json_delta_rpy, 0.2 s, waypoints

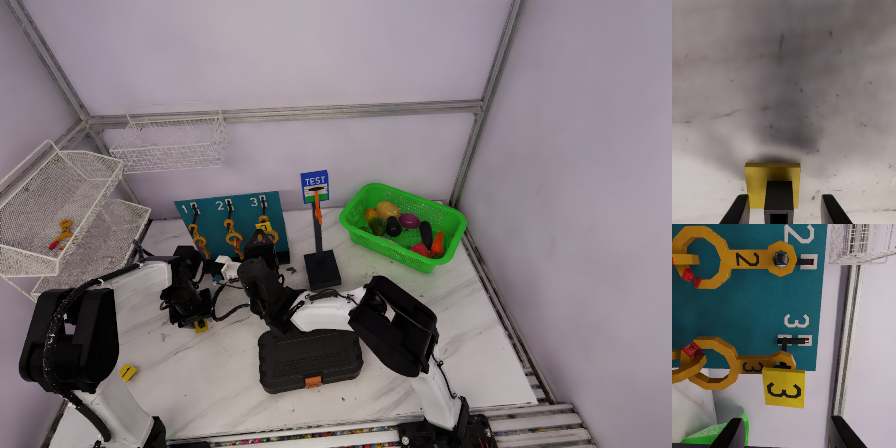R 404 85 231, 99 12 -4, 4 2 100, 48. L 311 276 26, 1 -1 -100, 32 -95 1, 38. Camera -126 -65 822, 69 -5 -72, -8 -100 -1

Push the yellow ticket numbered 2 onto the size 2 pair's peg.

{"right": {"position": {"x": 0.0, "y": 0.9, "z": -1.1}, "rotation": {"roll": -0.1, "pitch": 0.2, "yaw": 0.3}}, "left": {"position": {"x": -3.7, "y": 1.9, "z": -5.0}, "rotation": {"roll": 0.7, "pitch": 0.2, "yaw": -0.7}}}
